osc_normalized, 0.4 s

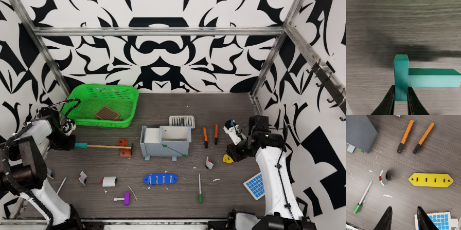R 261 -307 175, 38 17 -91, 42 -91 0, 32. L 345 422 45, 13 2 -99, -5 -100 -2, 15. Camera -108 -57 884, 62 -1 -79, -1 -100 1

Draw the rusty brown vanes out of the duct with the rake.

[0.000, 0.000, 0.000, 0.000, 0.000, 0.000, 0.29, -0.005, -0.006, -0.013, 0.000, 0.008, 0.001, 1.00]
